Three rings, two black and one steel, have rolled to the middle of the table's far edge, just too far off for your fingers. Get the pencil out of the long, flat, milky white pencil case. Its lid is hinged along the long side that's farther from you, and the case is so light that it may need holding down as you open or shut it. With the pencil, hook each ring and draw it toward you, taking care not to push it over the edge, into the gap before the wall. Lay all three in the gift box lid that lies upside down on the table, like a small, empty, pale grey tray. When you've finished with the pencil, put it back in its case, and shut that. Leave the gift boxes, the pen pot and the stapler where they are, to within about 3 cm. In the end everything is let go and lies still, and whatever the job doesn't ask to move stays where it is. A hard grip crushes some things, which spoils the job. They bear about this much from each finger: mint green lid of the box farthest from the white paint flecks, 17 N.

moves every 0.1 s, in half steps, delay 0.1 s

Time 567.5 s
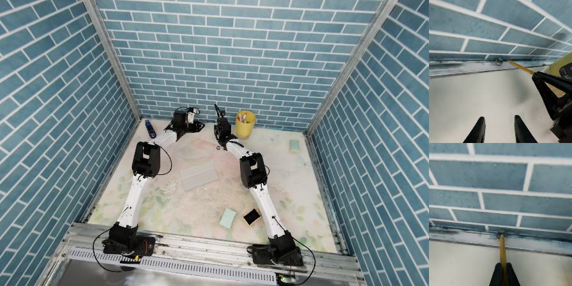C551 R513700453495530595600497506006 L483700442563546562576450460030

R498524496
R498528496
R498528496
R500532496
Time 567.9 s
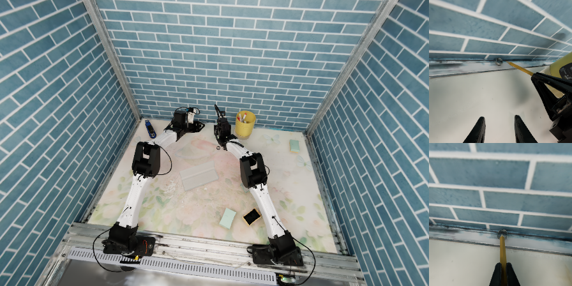C551 R513700453495530595600497506006 L483700442563546562576450460030

R500534496
R500534498
R500532498
R500534498
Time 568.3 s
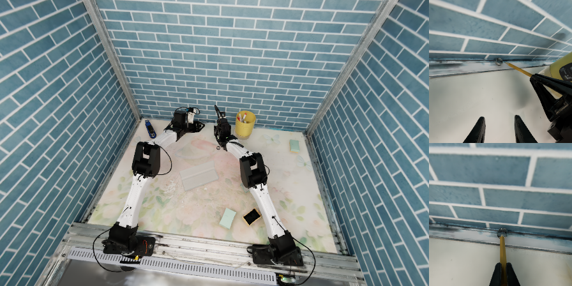C551 R513701453495530595600497506006 L483700442563546562576450460030

R500534498
R500538496494500496496
R500538496494500496496
R500538496494500496496
R500538496494500496496
R500538496494500496496
R502536496494500496496
R502536498494500496496
R502536498494500496496
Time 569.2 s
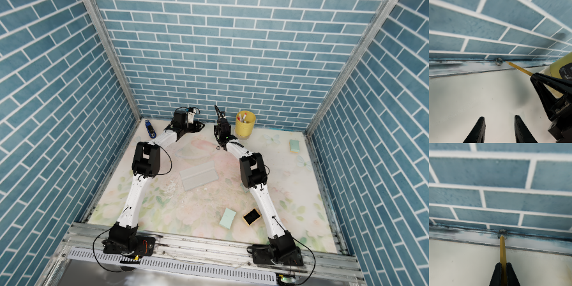C551 R513701453495529595600498506006 L483700442563546562576450460030

R502532498
R502516498
hold
hold
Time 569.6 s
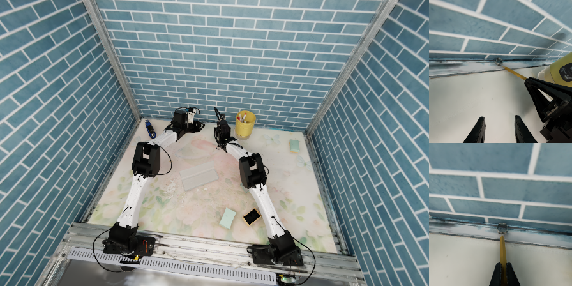C551 R513705453495531595600497506006 L483700442563546562576450460030

hold
R500502498498500500505
R500504498
R500506500
R500508500
R500508500
R500508500
R500510502
R498510502
R498510504
R500510504
R500508502
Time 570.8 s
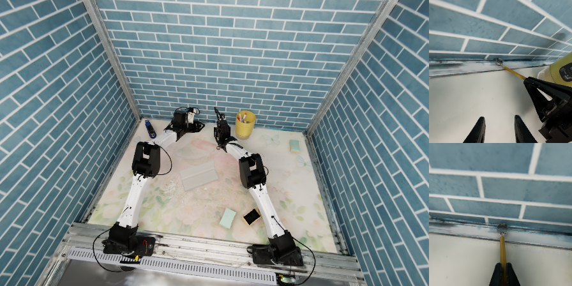C551 R513705453495531595600497506006 L483700442563546562576450460030

R500508502
R500508500
R500508500
R500508500
